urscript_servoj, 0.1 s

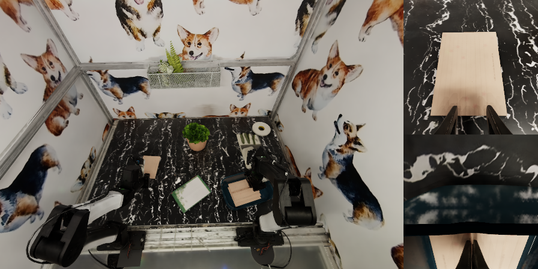R joints -3 84 44 -48 2 73, 225 -318 23, 1 -4 -100, -96 -26 0, 2. L joints -14 71 18 9 -7 -6, 297 252 36, 71 -6 -70, -9 -100 -1, 36. Camera -128 -49 884, 64 -1 -77, -3 -100 -1
servoj([-0.0601, 1.4651, 0.7606, -0.8344, 0.0297, 1.2785]) # right
rq_move(249) # right
servoj([-0.2507, 1.2399, 0.3103, 0.1543, -0.1159, -0.1040]) # left
rq_move(157) # left

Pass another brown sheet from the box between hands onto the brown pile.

servoj([-0.0616, 1.4749, 0.7346, -0.8159, 0.0123, 1.2766]) # right
rq_move(255) # right
servoj([-0.2705, 1.0943, 0.3956, -0.0927, -0.1182, -0.1035]) # left
rq_move(156) # left
